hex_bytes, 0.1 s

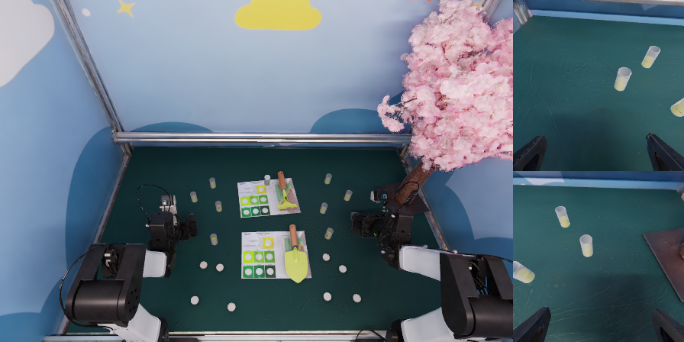R 376 821 509, -1 56 83, 100 -1 2, 94. L -250 835 504, -7 50 87, 100 -3 9, 95. Camera 895, 1 76 65, 100 -1 0

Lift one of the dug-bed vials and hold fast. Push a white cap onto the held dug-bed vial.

8AF7848479208B07566C47A981A79E86E79F7D26C9
